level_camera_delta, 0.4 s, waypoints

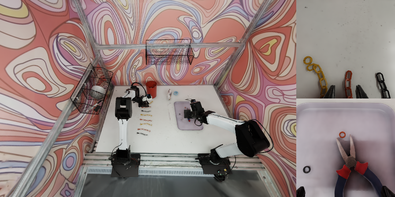R 321 814 489, -1 79 61, 100 1 0, 91. L -36 848 611, 70 71 2, 4 -1 -100, 27. Camera 880, -3 78 63, 100 4 0

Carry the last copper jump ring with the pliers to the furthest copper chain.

R521499501495470498501 L500500500500500500501
